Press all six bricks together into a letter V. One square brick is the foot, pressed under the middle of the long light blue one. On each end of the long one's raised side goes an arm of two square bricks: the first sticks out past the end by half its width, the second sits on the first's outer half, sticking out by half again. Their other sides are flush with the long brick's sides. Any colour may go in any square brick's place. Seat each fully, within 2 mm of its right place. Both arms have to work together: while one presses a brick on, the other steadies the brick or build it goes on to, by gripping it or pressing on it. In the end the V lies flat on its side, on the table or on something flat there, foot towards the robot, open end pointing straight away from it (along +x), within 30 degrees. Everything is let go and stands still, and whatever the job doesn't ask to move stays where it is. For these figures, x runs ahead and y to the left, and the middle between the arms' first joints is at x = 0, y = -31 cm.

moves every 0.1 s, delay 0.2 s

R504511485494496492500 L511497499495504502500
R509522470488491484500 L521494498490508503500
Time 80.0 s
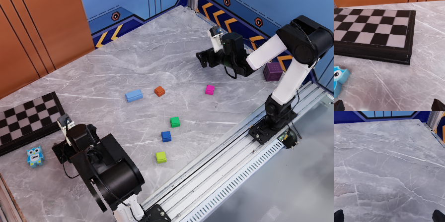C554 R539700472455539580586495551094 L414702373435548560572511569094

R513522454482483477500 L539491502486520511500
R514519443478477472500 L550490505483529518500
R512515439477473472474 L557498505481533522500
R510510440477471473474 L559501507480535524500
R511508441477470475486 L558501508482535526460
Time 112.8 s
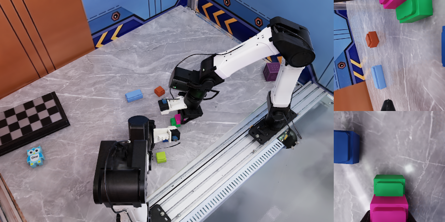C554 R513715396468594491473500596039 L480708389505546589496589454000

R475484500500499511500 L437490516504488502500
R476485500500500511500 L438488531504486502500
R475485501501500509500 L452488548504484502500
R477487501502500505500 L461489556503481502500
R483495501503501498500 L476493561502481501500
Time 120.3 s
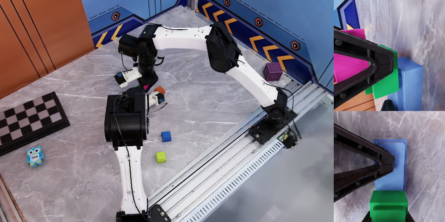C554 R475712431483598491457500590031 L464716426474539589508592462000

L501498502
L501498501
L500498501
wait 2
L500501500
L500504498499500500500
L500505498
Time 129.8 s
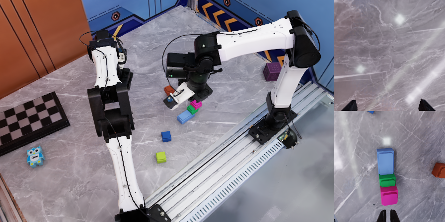C554 R517688398488598518438479575003 L458702425503598522598501483067

R469523472541509529500 L556510511504461504500
R470529475535504536500 L557512510506463503500
R472534476531500540500 L558514511507464503500
R478531481524498536500 L550516510507469502500
R480526483518496532500 L542519511506474502500
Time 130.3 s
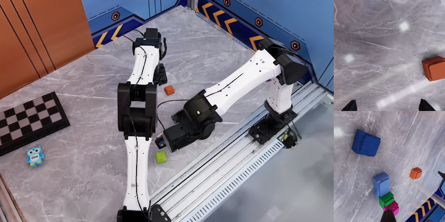C554 R509696379470574560449434556000 L486702429491597523598504520067

R486517490512497523500 L527527506502481502500
R492513495509498515500 L516532504499487503500
R495508500507499510500 L503531501497491503500
R498507503506500506500 L497526502497494503500
R499506505505500504500 L495523502497496503500
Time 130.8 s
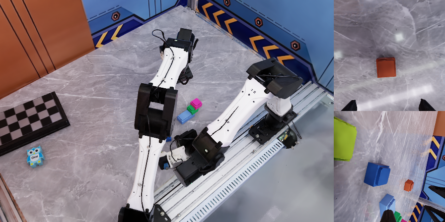C554 R506705372449553568466415541000 L503701431487595529592500540067

R499505505505500503500 L495523502497497504500
R500506505505501502500 L495524501497498504500
R501505505505501502500 L495525500496498504500
R501505504505500501500 L496523500496499503500
R501503503503500501500 L498516500498499502500
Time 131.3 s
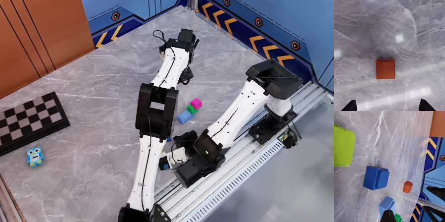C554 R505705372447550568469414540000 L503702432486595529590501543067

L499505500
L500497501
L500497500
L500497499
L500497498
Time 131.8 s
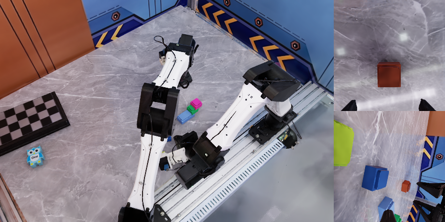C554 R505706373446547570470412537000 L502708432483595526590504544067

L500496498
L500496499
L500495500
L501493501
L501493501
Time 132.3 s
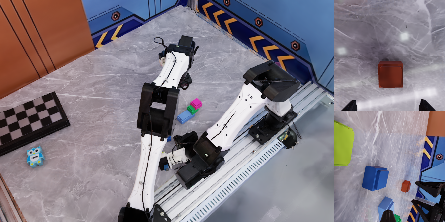C554 R505706373446547570470412537000 L502709432483595525589505544067

L501493501
L500494501
L500495501
L500497500
hold
hold
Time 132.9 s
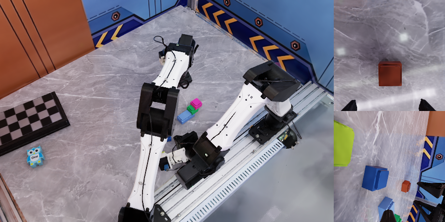C554 R505706373446547570470412537000 L502708432483595526590504544067

hold
L497508511
L494516521
L495527520501500500500
L493547510497500501500
L493556497493500502500
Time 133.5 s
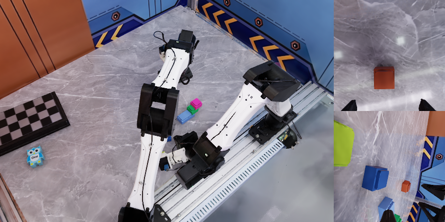C554 R505706373446547570470412537000 L503704436484594531589500545067

L496550497493500502500
L497540498495501501484
L496534498495501501484
L496531497495500501491
L496527498496500501500
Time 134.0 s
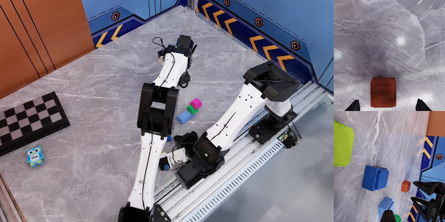C554 R505706373446547570470412537000 L502712437483594530589501545056

L496526498496500501500
L496526497495500501500
L496525497495501501500
L496525497495500501500
L496523498496500501500
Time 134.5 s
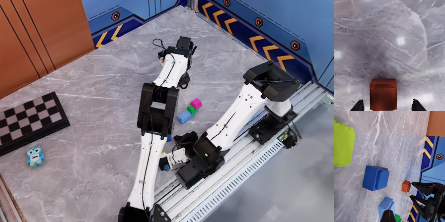C554 R505706372447547570470412537000 L502713437483594530589501545052

L497518498496501501500
L499509499
hold
L501497500
L501496501
